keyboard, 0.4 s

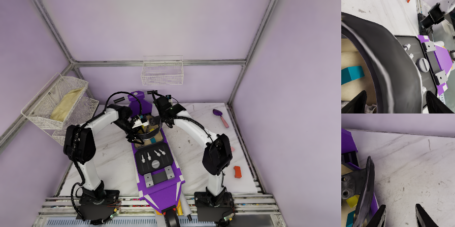R -4 643 540, 7 75 66, 99 -11 2, 40. L -166 707 417, 73 60 -34, 1 -50 -87, 75. Camera 869, -1 76 65, 100 1 0

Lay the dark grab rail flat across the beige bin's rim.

R> r1 w1 L> f1
